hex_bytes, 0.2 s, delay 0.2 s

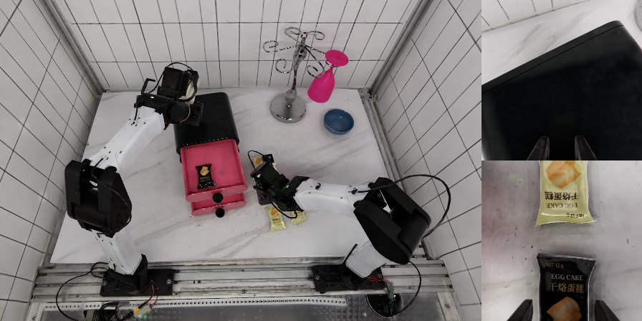R 102 852 388, -10 86 50, 98 0 20, 50. L -141 684 574, 18 78 60, 96 0 -28, 22. Camera 884, 1 86 50, 100 -1 0

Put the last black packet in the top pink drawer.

7E27FE83B8008008007258018048017F08057FBC40
